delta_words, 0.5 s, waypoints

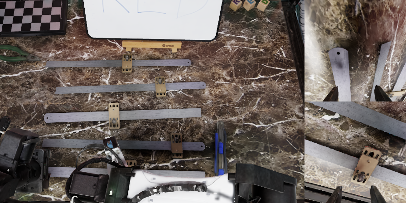R -58 777 95, -5 96 27, 94 -5 33, 37. L -268 784 133, 11 95 30, 2 -31 95, 49. Camera 839, 2 93 38, 100 -2 0

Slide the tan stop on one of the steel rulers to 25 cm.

R right 11 down 39 near 1 tipnear 1 tipright 6 close 1 L left 6 down 42 near 13 tipnear 8 tipleft 3 close 1
